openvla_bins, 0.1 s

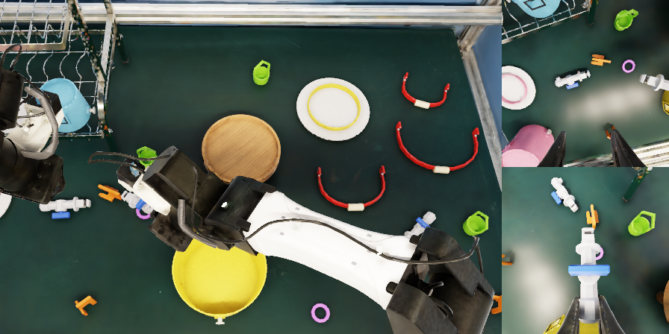R -144 75 776, -55 10 83, 48 -78 41, 18. L -311 22 713, 0 22 98, 96 26 -6, 43. Camera 866, 5 -43 -90

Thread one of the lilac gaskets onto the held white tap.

136 127 126 126 132 129 16 132 129 132 126 130 134 119
